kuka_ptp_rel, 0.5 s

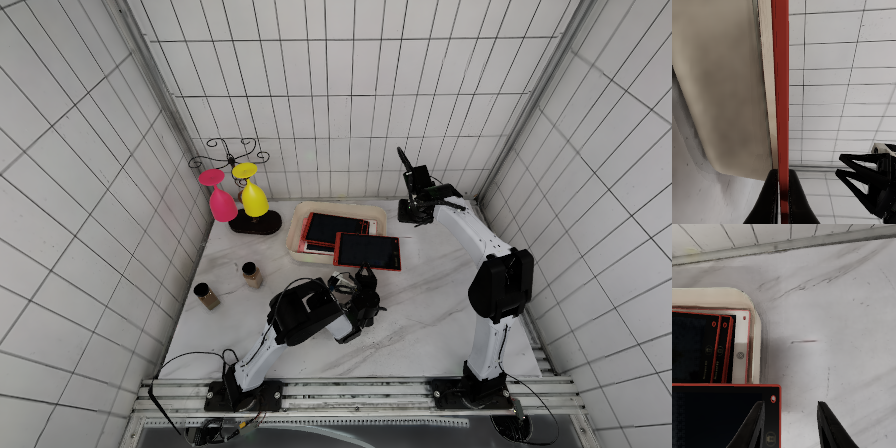R joints 17 113 107 -54 10 21, 479 -187 196, 51 -2 -86, -10 -99 -4, 37. L joints -60 129 53 70 -55 -93, 353 -41 93, 99 -11 -7, 6 -3 100, 5. Camera -119 51 892, 63 0 -77, -1 -100 -1

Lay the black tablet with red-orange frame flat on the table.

R: PTP_REL {A1 0.01, A2 0.03, A3 0.17, A4 -0.15, A5 0.01, A6 0.01}
L: PTP_REL {A1 -0.07, A2 -1.01, A3 -0.27, A4 -1.28, A5 0.29, A6 -0.62}
L: GRIP(0.0)
